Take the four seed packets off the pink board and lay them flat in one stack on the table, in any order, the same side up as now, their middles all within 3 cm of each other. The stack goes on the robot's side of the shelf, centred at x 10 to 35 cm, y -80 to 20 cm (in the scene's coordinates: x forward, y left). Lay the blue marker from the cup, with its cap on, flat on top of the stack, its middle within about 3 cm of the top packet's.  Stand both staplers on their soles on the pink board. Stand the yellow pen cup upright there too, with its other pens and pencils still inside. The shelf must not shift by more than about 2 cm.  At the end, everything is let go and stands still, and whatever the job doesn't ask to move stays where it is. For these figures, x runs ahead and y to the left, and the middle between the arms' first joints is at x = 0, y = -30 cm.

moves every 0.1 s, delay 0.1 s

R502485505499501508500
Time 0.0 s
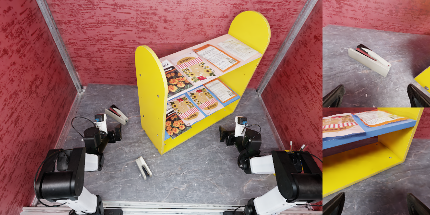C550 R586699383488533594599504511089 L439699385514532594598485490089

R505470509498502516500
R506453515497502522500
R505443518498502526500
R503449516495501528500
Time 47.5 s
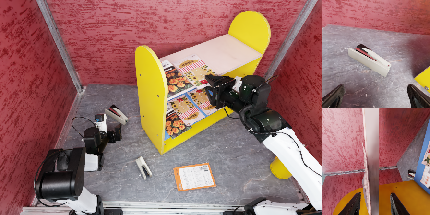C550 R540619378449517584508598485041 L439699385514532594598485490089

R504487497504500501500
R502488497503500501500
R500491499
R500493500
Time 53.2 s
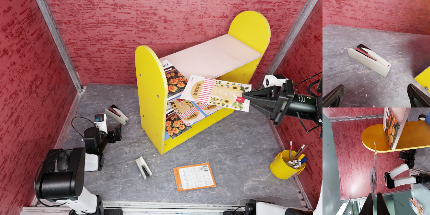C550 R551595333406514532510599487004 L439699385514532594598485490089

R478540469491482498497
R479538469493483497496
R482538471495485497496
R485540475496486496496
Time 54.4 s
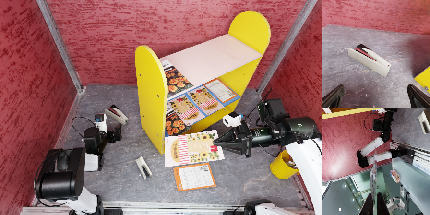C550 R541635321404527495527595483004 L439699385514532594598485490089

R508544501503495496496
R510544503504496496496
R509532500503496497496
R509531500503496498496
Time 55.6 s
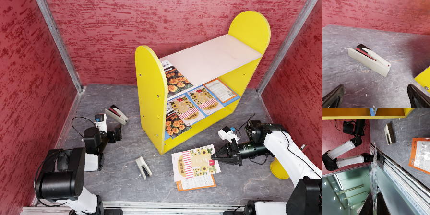C550 R549672328408538492538592498004 L439699385514532594598485490089

R508533502503497498496
R509539503501497498496
R508542503501497498496
R507542502502497499496
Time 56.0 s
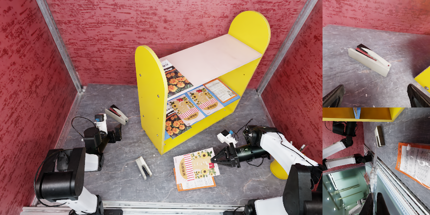C550 R552684330409541492541591502004 L439699385514532594598485490089

R505533500
R503533499
R501534498
R501536496499500493518
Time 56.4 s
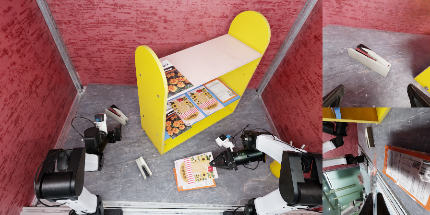C550 R553696331410542492542591506004 L439699385514532594598485490089

R502534496499500486518
R505528499500500481531
R507525499500500479518
R517518498498501480518
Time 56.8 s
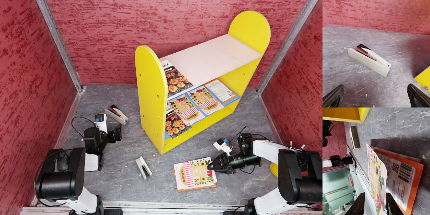C550 R555706332417556494555583510038 L439699385514532594598485490089

R524512496496502482509
R521506494495501487505
R526489494494501491513
R529474494495499493513
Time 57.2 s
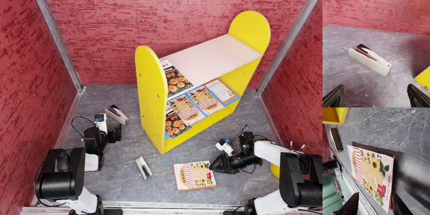C550 R561710333427568496567573509053 L439699385514532594598485490089

R522474493495498496507
R510482486494497498500
R500491479492496501500
R498494480492497501500
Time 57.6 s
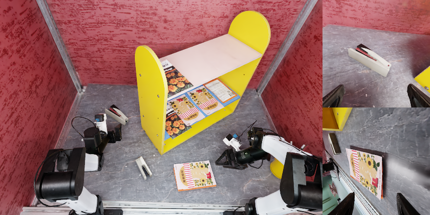C550 R567705336430571499571570510059 L439699385514532594598485490089

R498494484493498501500
R497494485493498501500
R498494487494499502500
R498494490495499502500
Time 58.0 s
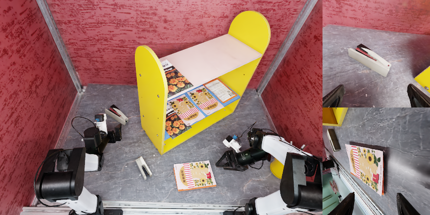C550 R567705333430571495570570509059 L439699385514532594598485490089

R498495493496500501500
R498496497
R499497500
hold
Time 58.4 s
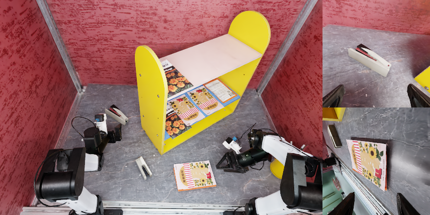C550 R567704331429570493570571507059 L439699385514532594598485490089

hold
hold
hold
R490482506502507504500
R481464511504514508500
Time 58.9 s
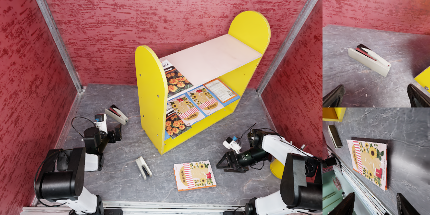C550 R567703331429570493570571505059 L439699385514532594598485490089

R472448515506519511506
R468441518506522514506
R467441521505524515517
R468441523504525516514
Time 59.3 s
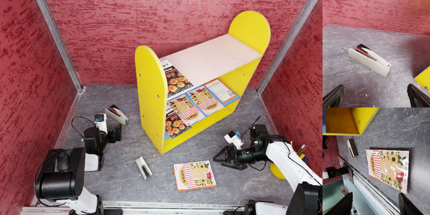C550 R558687334424564513564577500071 L439699385514532594598485490089

R468441526504525517516
R469441528503526517509
R471441530503527516505
R473440533505529515500
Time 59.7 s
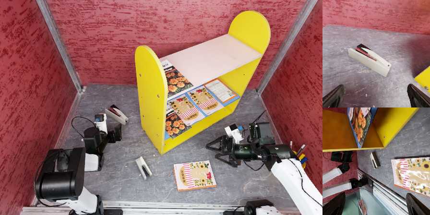C550 R547670336420552530552585491087 L439699385514532594598485490089

R475436536507530515500
R476430539510532515500
R477427540511533516500
R478426540512534516500
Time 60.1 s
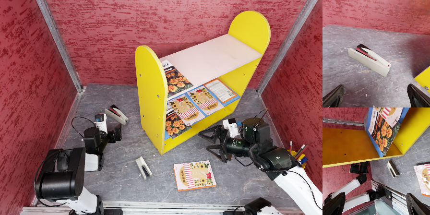C550 R537654340423543548541590484087 L439699385514532594598485490089

R480427540512534517500
R481428540512535517500
R483428539512535517500
R483427538512534517500
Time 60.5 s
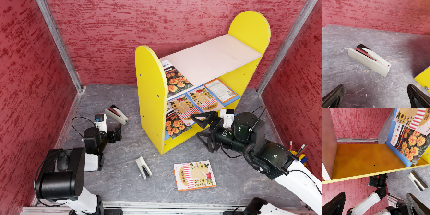C550 R526637346433532567528594482087 L439699385514532594598485490089

R485435540511531516500
R485445541510528515500
R486464543508522512500
R487476539507515509500
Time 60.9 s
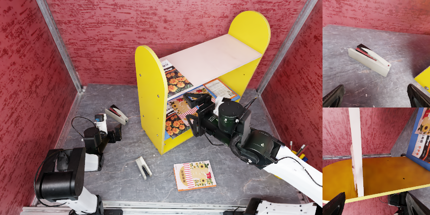C550 R518623356447522582515597483087 L439699385514532594598485490089

R488482534506511508500
R490483529506508507500
R492481526507506507500
R495482523507505507500
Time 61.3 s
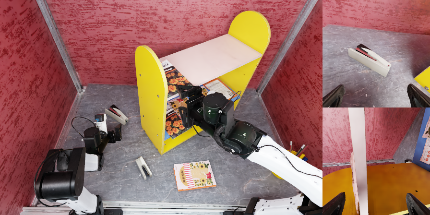C550 R514623363451522584514598483087 L439699385514532594598485490089

R495484521506504506500
R494484518506504506500
R493485516506503506500
R493486515506503506500
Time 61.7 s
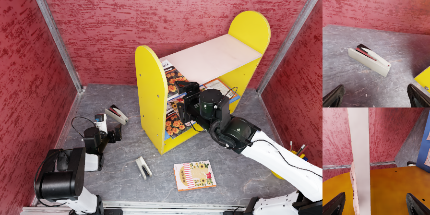C550 R512623367452521585512598483087 L439699385514532594598485490089

R494486516506503506500
R495485515506502505500
R497485513506502505500
R497485510506502505500
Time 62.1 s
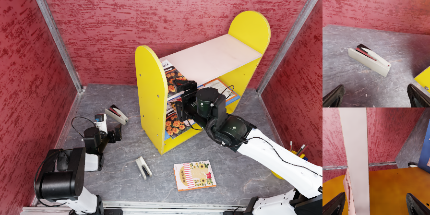C550 R511623369453521586512598483087 L439699385514532594598485490089

R497485509506502505500
R498485508505502505500
R498486508505502505500
R499487507505502504500
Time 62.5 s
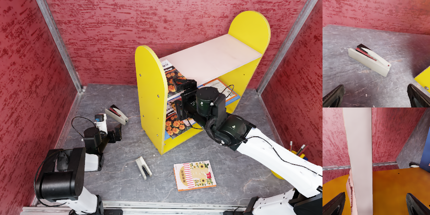C550 R511622370452519586511598484087 L439699385514532594598485490089

R500490506504502504500
R500492504503502502500
R501495502
R501498501
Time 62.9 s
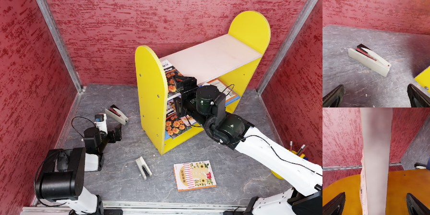C550 R510619371453514587507599487087 L439699385514532594598485490089

hold
hold
hold
hold
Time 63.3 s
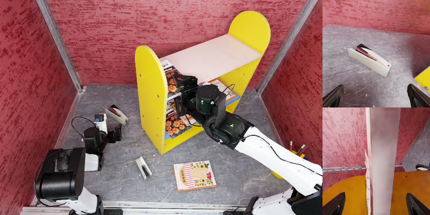C550 R511619372454514588507599488087 L439699385514532594598485490089

hold
hold
R499509502500500500486
R498518504500500500486
R498518503499500500460
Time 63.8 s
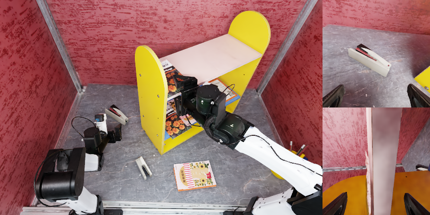C550 R511619372454513588506599489074 L439699385514532594598485490089

R498517502499500499460
R499508501499500500476
R500509500499500499495
R500511500
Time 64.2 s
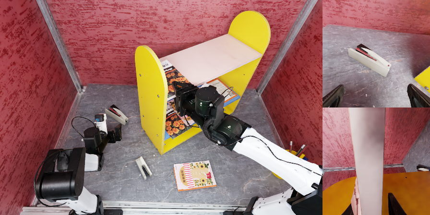C550 R510620372454512588506599489034 L439699385514532594598485490089

R500511500
R500512500
R503511495498500498500
R506511490497500497500
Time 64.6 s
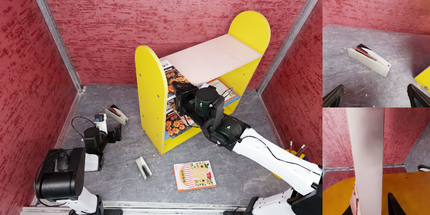C550 R510620372454510588504599491034 L439699385514532594598485490089

R509510485497500497500
R511510483496500496500
R510510481496500496500
R508510480497500497500
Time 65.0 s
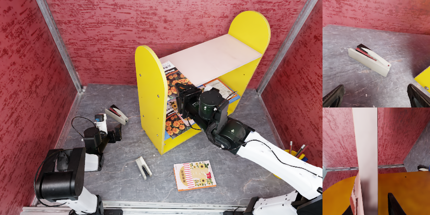C550 R513621369454510588505599491034 L439699385514532594598485490089

R506498485497499497508
R504486491497499497508
R504483493497499498500
R505481492
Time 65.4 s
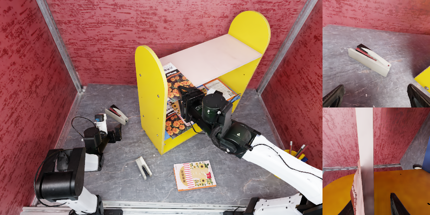C550 R515619366455514588508599488041 L439699385514532594598485490089

R506488491
R507490490
R508485488
R509482487502499503500
